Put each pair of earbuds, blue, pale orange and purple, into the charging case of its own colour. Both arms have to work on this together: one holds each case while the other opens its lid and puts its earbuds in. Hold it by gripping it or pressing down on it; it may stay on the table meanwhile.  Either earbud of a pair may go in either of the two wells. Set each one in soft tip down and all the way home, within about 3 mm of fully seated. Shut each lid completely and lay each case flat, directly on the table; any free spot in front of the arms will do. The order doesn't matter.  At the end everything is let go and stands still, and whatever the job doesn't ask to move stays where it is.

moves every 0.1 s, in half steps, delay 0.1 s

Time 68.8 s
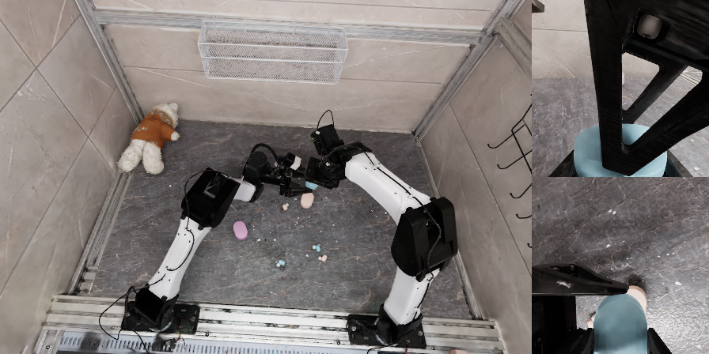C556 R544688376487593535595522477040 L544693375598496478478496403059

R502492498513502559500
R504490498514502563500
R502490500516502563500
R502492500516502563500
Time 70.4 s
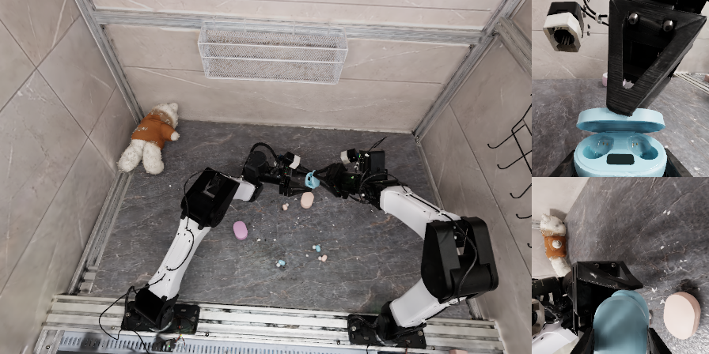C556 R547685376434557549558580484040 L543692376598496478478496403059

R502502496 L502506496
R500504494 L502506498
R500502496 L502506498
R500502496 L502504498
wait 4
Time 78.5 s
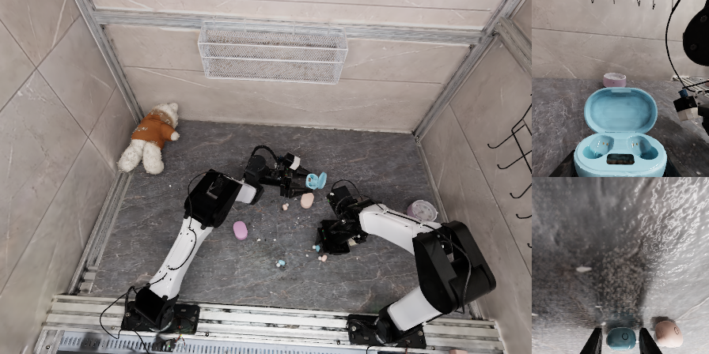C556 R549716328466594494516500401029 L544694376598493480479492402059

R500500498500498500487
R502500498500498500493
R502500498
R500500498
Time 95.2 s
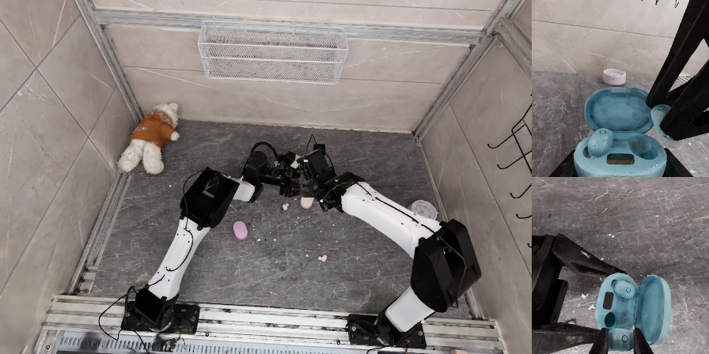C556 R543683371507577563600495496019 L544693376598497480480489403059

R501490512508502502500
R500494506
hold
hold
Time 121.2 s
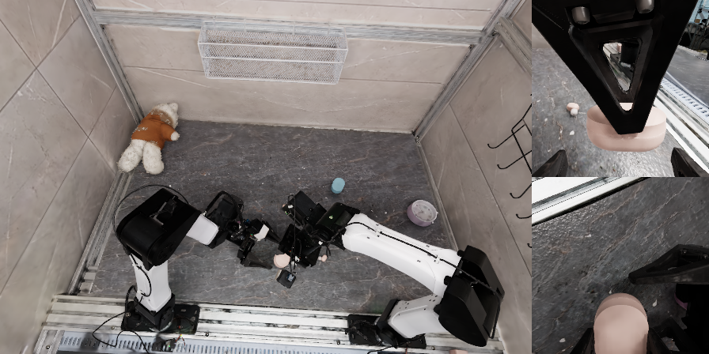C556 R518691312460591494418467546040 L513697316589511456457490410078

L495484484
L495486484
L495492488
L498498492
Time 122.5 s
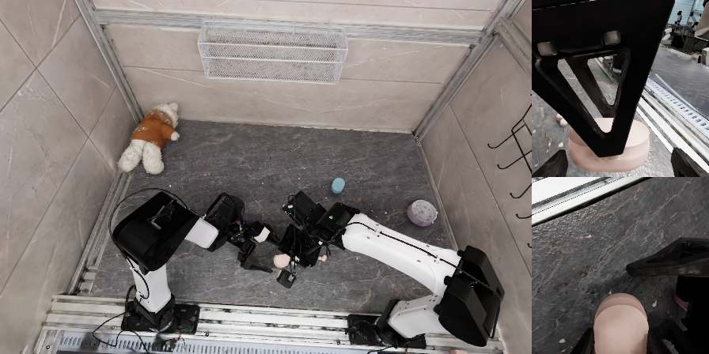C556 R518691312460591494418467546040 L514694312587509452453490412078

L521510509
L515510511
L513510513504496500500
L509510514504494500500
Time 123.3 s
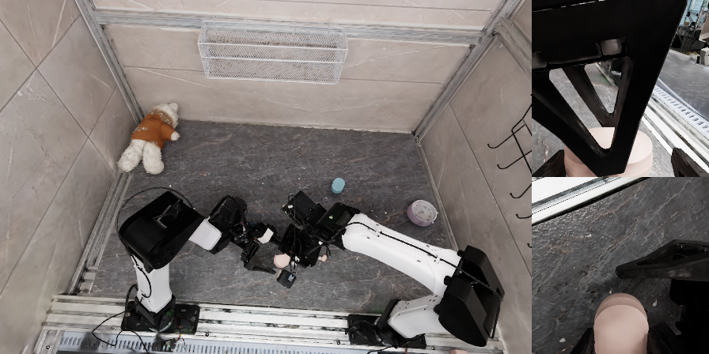C556 R518691312460591494418467546040 L516694312587508451452491413078

L507508510
L504504506
L502502504
hold
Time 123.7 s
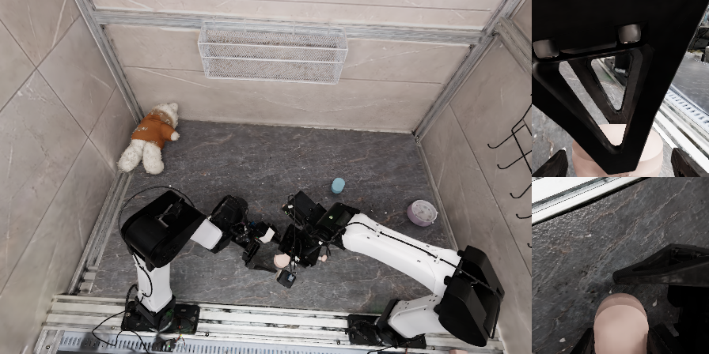C556 R518691312460591494418467546040 L517695313587509452453492412078

hold
L500500500498500500471
L500500498498500500471
L500500498498500500484
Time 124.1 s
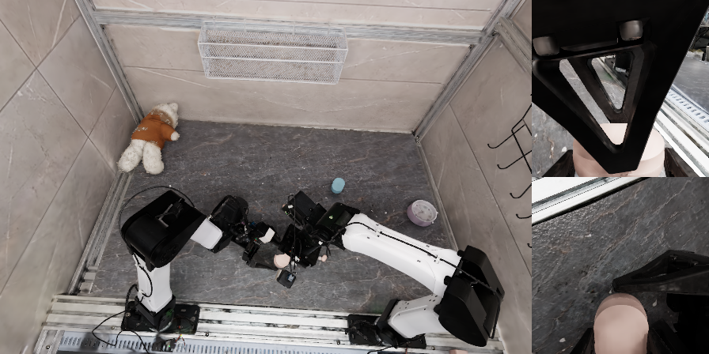C556 R518691312460591494418467546040 L517695313587510453453492412063

L498498498498500500491
L498500498498500500491
L498500498498500500491
R500500500502500506500
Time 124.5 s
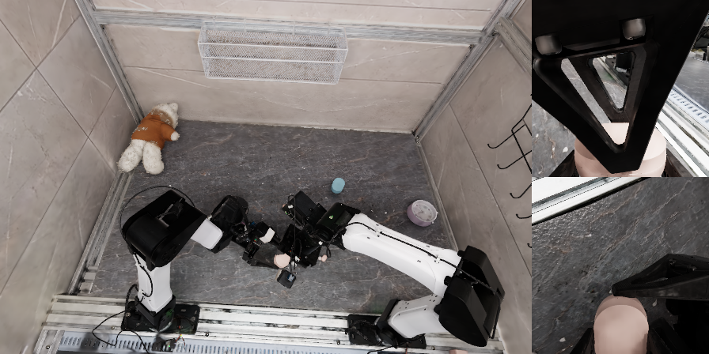C556 R518691312460591494418467546040 L517695313588510453453492412059

R500500500505502514500
R500500498512502527500
R500498496516502539500
R500500496521502545500 L498502498
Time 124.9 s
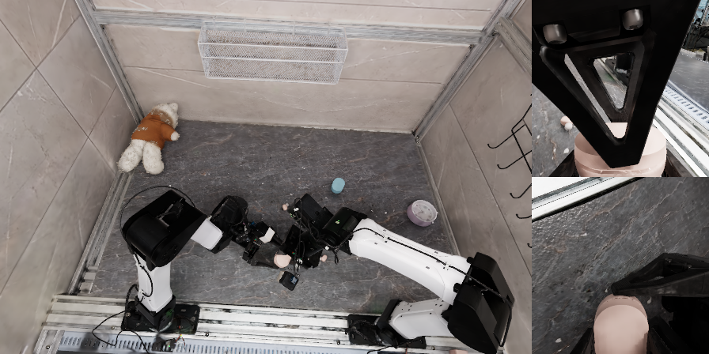C556 R518690312453588499421458545040 L517695313588509453453493412059

R500500496521502547500 L498502498
R498500498521502545500 L498502498
R498500498521502545500 L498502498
R498502500518502541500 L498502498
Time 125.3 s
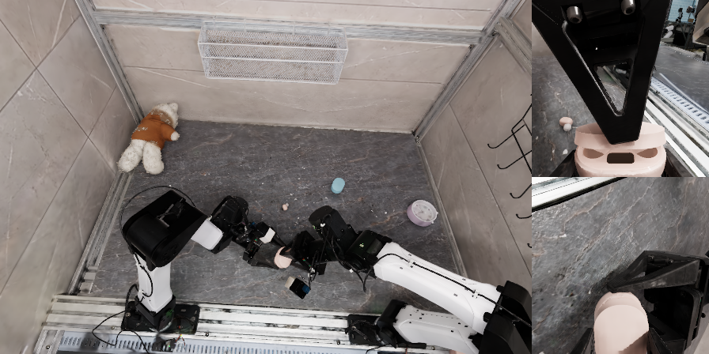C556 R519689312433574510435435540040 L517695313587509452453493412059

R498502500518502541500
R498500500518502539500
R500500500518502537500
R500498500516502529500
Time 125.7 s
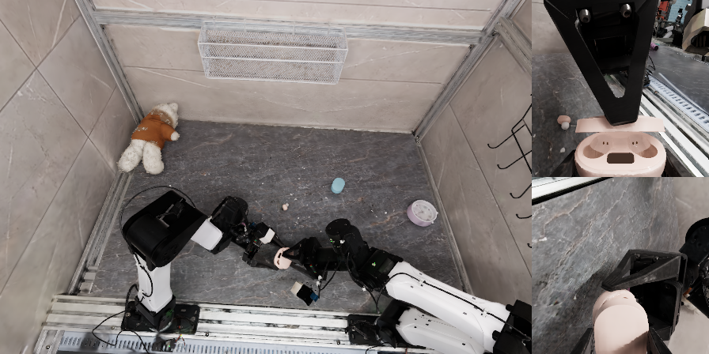C556 R520689311420557518450420534040 L517695313587509452453492412059

R500498500513500523500
R498498502509500514500
R496498502507498510500
R496498502504498506500
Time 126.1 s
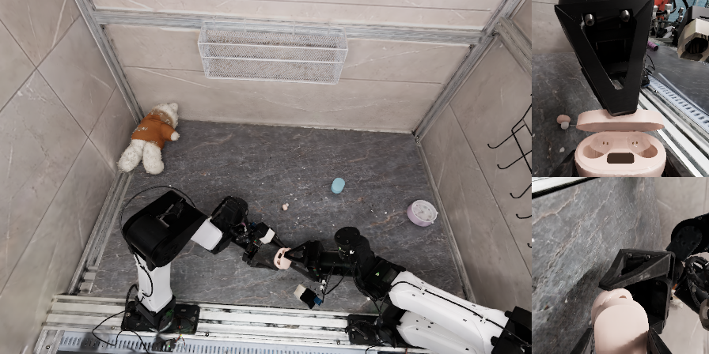C556 R521689311415548521459414531040 L517695313587509452453491412059

R496498502504498506500
R496498502504498506500
R496498502504498504500
R496498502
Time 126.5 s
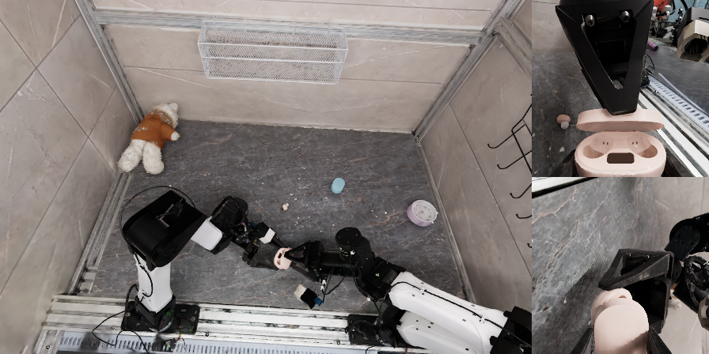C556 R521689311414547521460413530040 L517695313587509452453491412059

R496498502
hold
hold
hold
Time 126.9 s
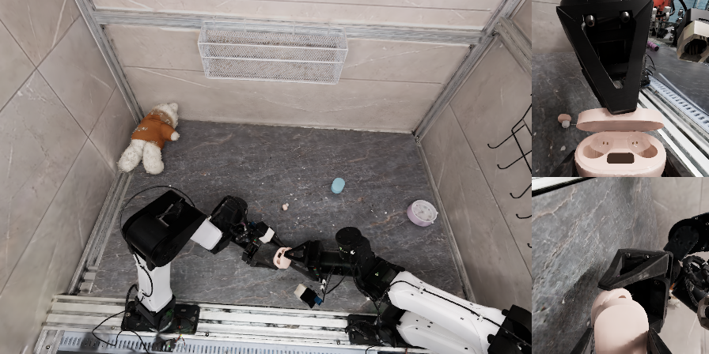C556 R520689311414546521461413530040 L517695313588509453454491412059

hold
R500498502502500500520
R500498502502500500520
R502502500500502500513
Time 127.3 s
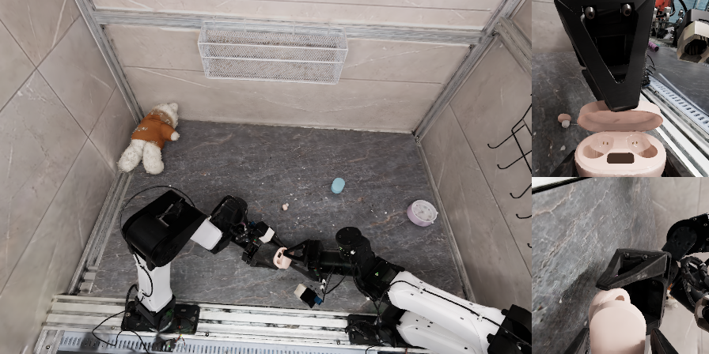C556 R520688311413545522461412527053 L517695313588509453454490412059

R504508498
R504508498
R504508498
R512502497496502496500
R520498495
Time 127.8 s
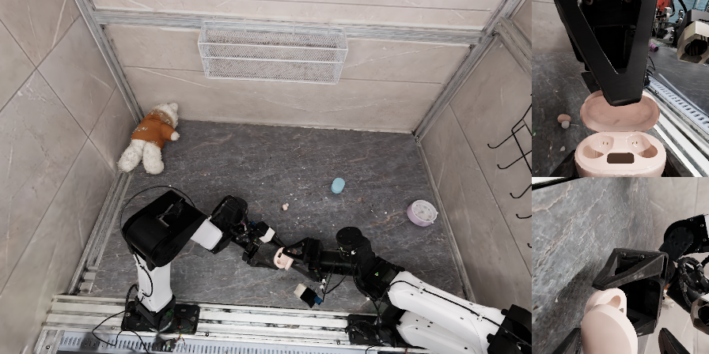C556 R520688312413545522461412526060 L517695313588509453453490412059

R542490494494504496500
R558484493492504496500
R576496506476516493490 L498502502504498498490
R587512513459524490490 L498504502506498498490
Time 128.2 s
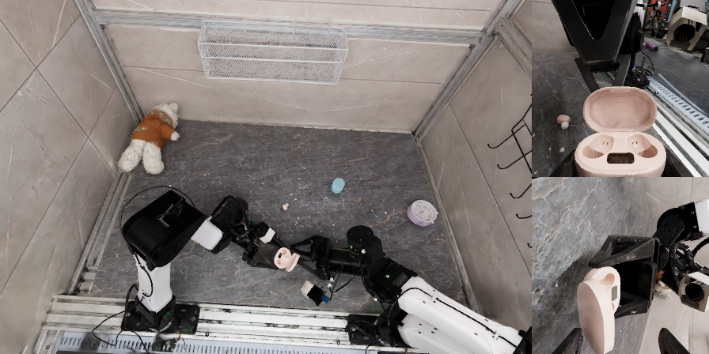C556 R526685313414543528464411528058 L517695313587509452453490412059

R589526523441536491494 L500508500508498498490
R587528523434544494500 L498512498510496499490
R573532510422550498500 L498518498514494499490
R560536501412556501500 L498522496516492499490
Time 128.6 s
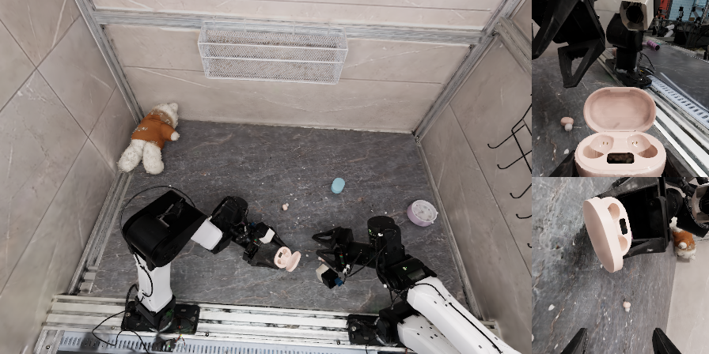C556 R542687321424553537471421554050 L517695313588510453453495412059

R537542490406564499500 L498524494520492497490
R525546487404574495500 L500524496524492497490
R521548485405584489500 L500526498524492497490
R523544485409592487500 L500526498524492499490
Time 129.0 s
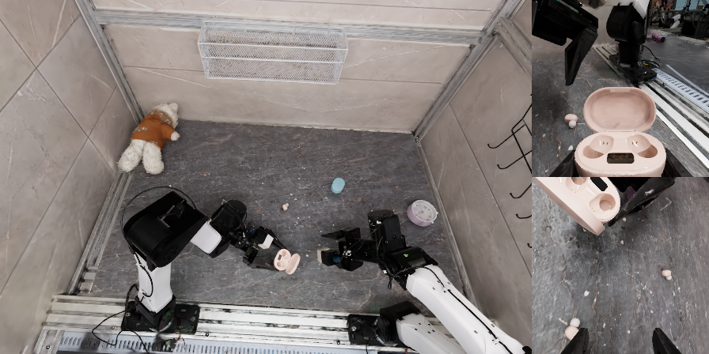C556 R547693322435569533493451587050 L517697312589512457456505410059

R533540486417598485500 L498526498520492499490
R541536486423602482500 L498524498520492499490
R539540486437590483500 L498522498516492499490
R535544486449576485500 L498518498514494499490
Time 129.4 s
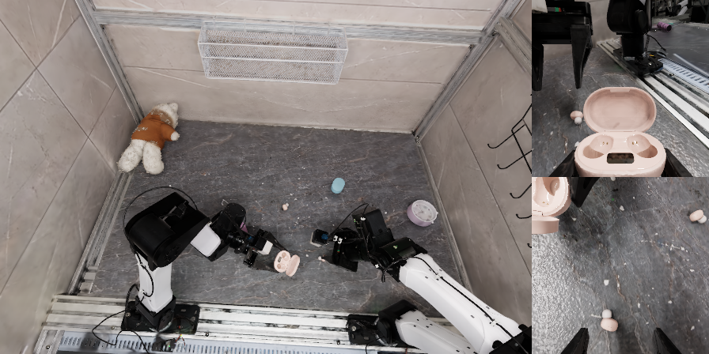C556 R549698321453584528531486594050 L517700312591515461458515410059

R527546484465550488500 L498516498510494501490
R519542487477530491500 L498514500508496502490
R513530487488516495500 L496512498504496502490
R509522487492508496500 L496510498
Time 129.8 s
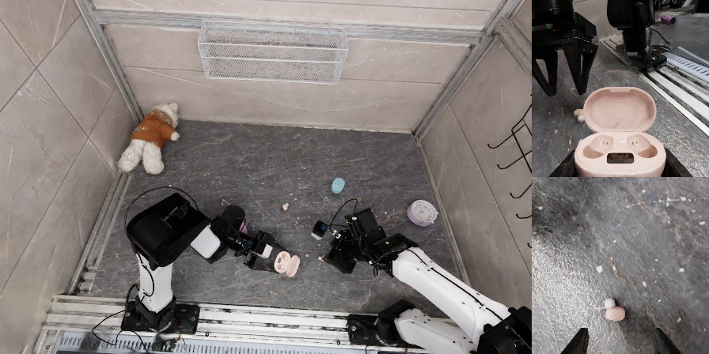C556 R553704321464590525553498585050 L518701312591516463460520411059

R505512490494504498500 L496510496
R504508492494502498500 L496510496
R503508490494500498500 L496508496
R503508488494500496500 L498506498
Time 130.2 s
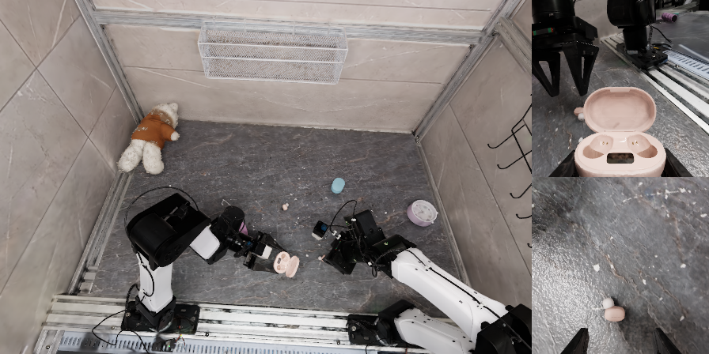C556 R553705321465590526555498583050 L517702312592517464461520410059

R503508488494500496500
R503506488494500498500
R505506490
R504504492
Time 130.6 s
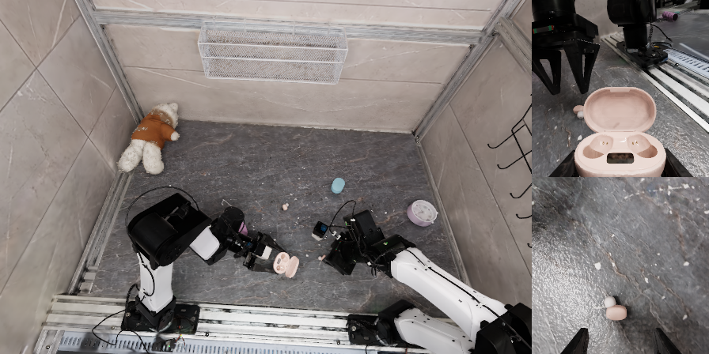C556 R553706320465591524556499583050 L517702312592517464461520410059

R502502496
hold
hold
hold
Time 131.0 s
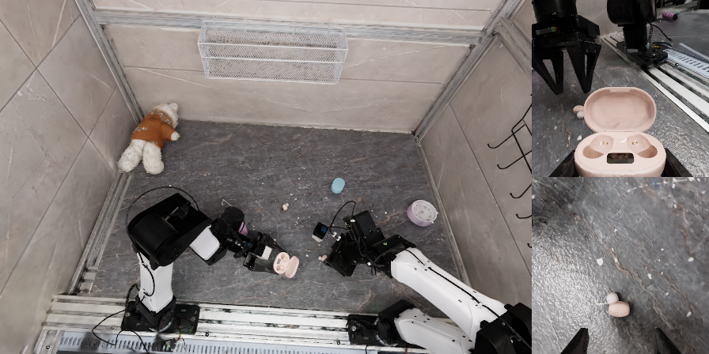C556 R554706319466591523556500583050 L517702312592517464461520410059

hold
R496512502
R494526504500502500500
R492540504
R489544511504506502500
R487532515508504502500
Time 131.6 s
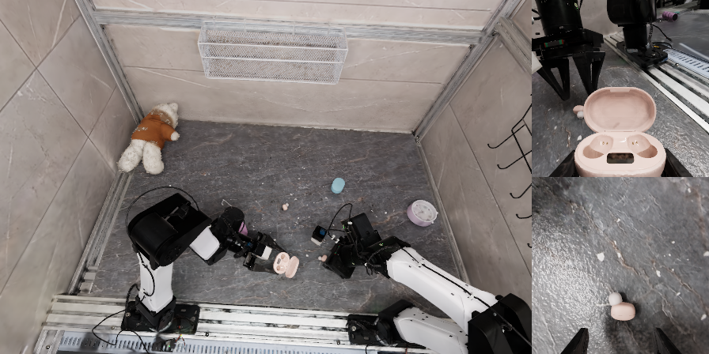C556 R554710318467592520556502583050 L517702312592517464461520410059

R487520519510504503500
R489504523510504503500
R493498520510504501500
R495496516508504502500
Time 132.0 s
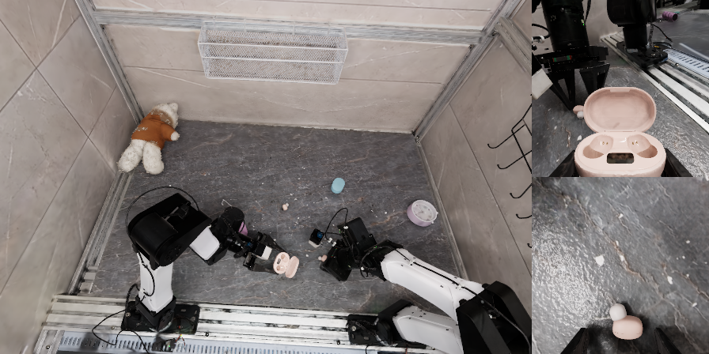C556 R553716318466592521557502582050 L517702312592517464461520410059

R497496512506502500500
R499498510
R499498510
R498498508
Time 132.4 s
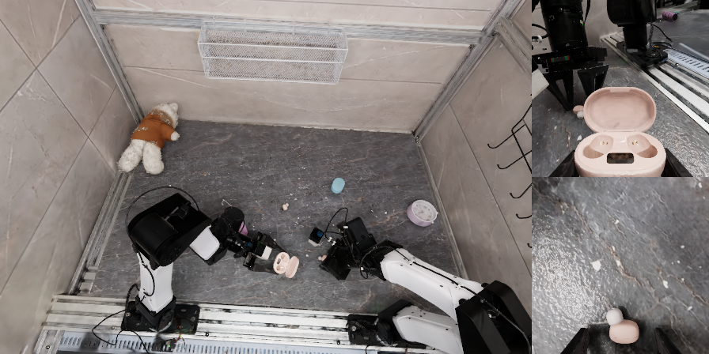C556 R552716319466591522557501582050 L517702312592517464461520410059

R498498506
R498498504
hold
hold
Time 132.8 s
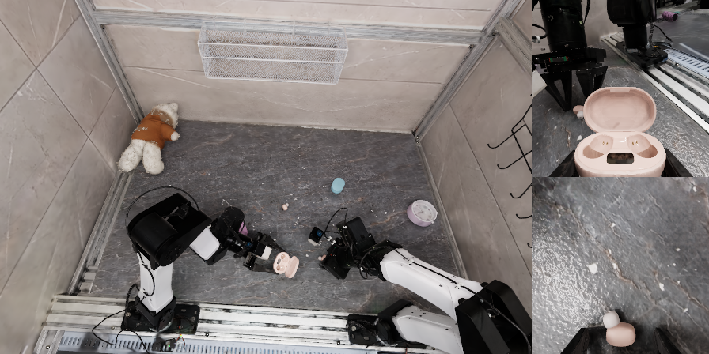C556 R552716320467591524558500582050 L517702312592517464461520410059

R500500500500500500466
R500498500500500500466
R500498500500500500482
hold
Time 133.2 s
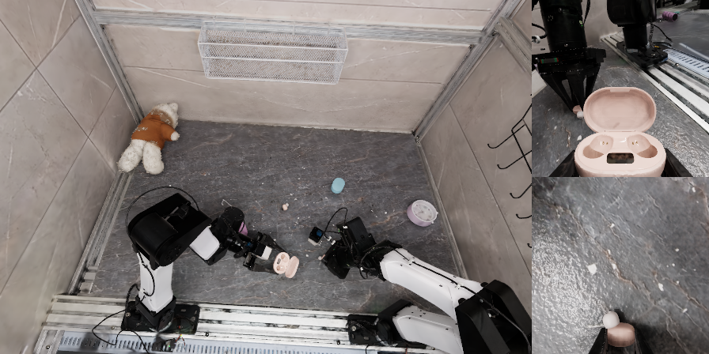C556 R552715320467591524558500582020 L517702312592517464461520410059

hold
hold
R500500500500500500507
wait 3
R500488502
R498476502
R494448500496502502500
R488422503494506504500
R476398493478512507500
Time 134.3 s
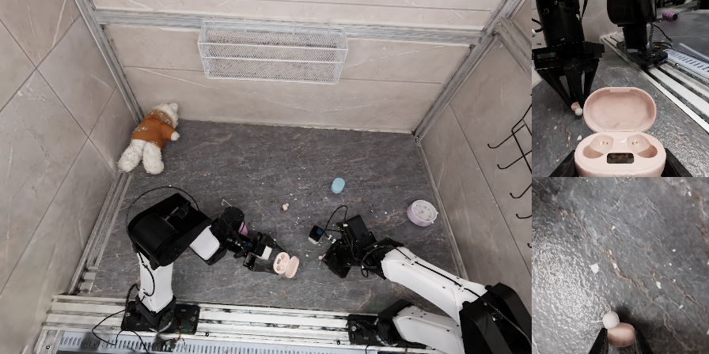C556 R552712320467591523558500581020 L517702312592517464461520410059

R469388478463520510500
R464388458442528509500 L500500500500500502490
R463396440428534508500
R460414428412542501500
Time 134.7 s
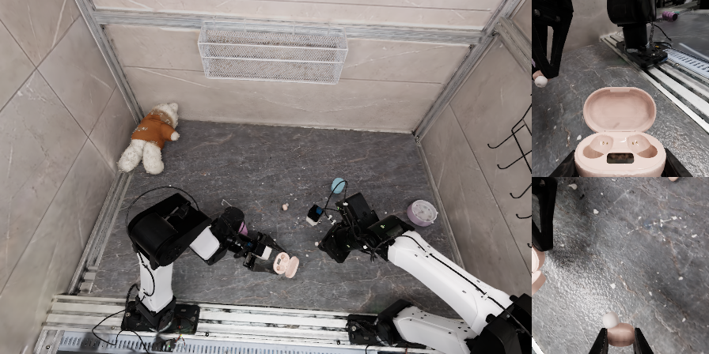C556 R545691323463591517565512575020 L517702312592518464461520410059

R458424422404548497500 L500496504502500502490
R450444427397554490500 L502494504
R446458429395560484500 L502492506
R440486437394562476500 L504490508
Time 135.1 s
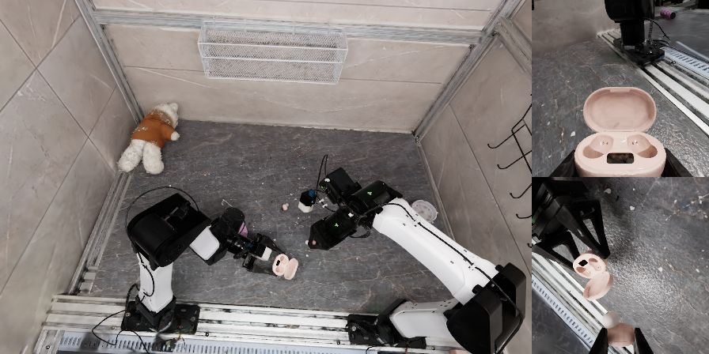C556 R535679318463592488578538549020 L516703311591519463460517410059

R437506443396562470500 L504492508
R441530449406556467500 L502496506502498502490
R444544457418550467500 L500498504
R456548460438538473500
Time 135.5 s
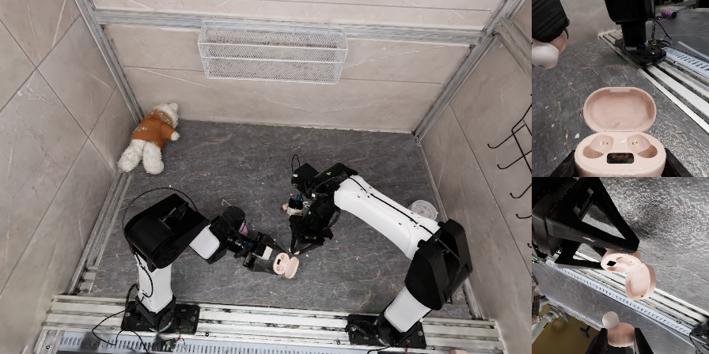C556 R524683313467584457592539507020 L517702312591519464460519410059

R460548466457530480500
R472536473473520489500
R481532477484512495500
R491522484488508497500
